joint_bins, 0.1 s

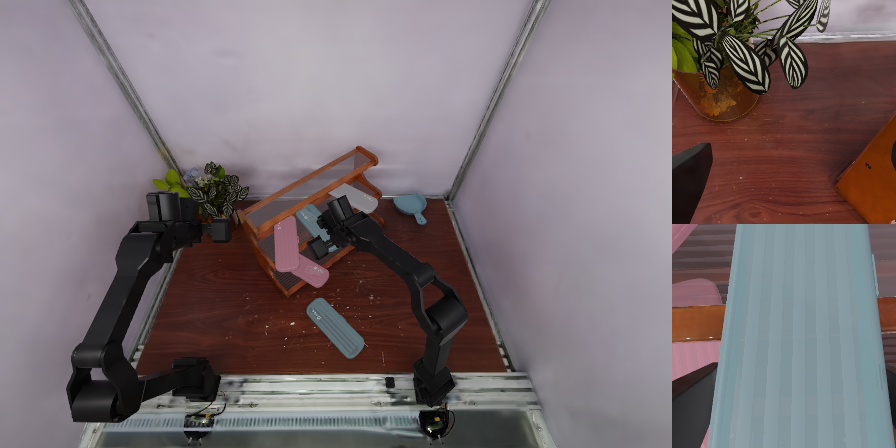R joints 33 104 86 -33 -3 -3, 403 -31 175, 50 40 -77, 61 -79 -1, 70. L joints 0 71 76 -46 0 1, 355 306 298, 76 0 -65, -1 -100 -1, 86. Camera -118 -68 878, 63 2 -77, 1 -100 -1

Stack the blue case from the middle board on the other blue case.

128 128 128 128 127 127 88 128 128 128 128 128 128 254
